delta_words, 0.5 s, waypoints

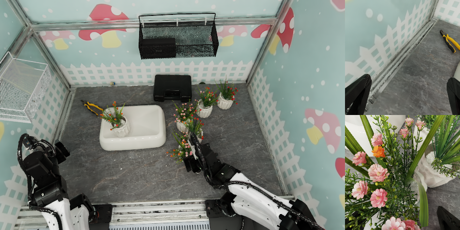R 100 861 362, -35 66 66, 88 -2 48, 91. L -495 725 324, -55 37 75, 81 0 59, 91. Camera 957, 1 83 56, 100 -1 0

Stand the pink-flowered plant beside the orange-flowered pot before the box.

R left 23 down 16 away 36 tipaway 2 tipleft 2 open 1 L right 0 tipaway 0 open 1
